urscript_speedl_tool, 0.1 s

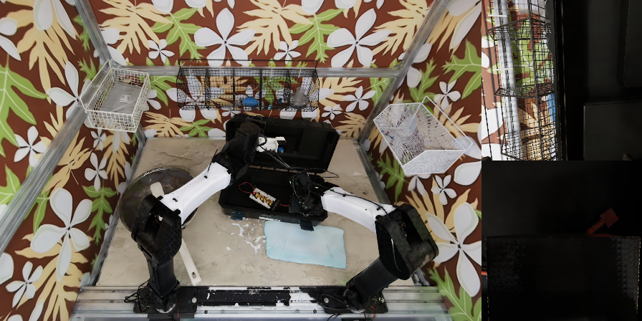R 247 829 428, 8 94 34, 99 -4 -14, 68. L 62 564 597, 29 24 93, -7 97 -23, 86. Camera 887, 0 78 63, 100 0 0

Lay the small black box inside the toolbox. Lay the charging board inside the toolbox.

speedl(in_tool([-0.009, -0.001, 0.024, 0.02, 0.03, 0.00]), a=5) # right
rq_move(183) # right
speedl(in_tool([0.001, 0.006, 0.086, -0.02, -0.01, -0.02]), a=5) # left
rq_move(25) # left
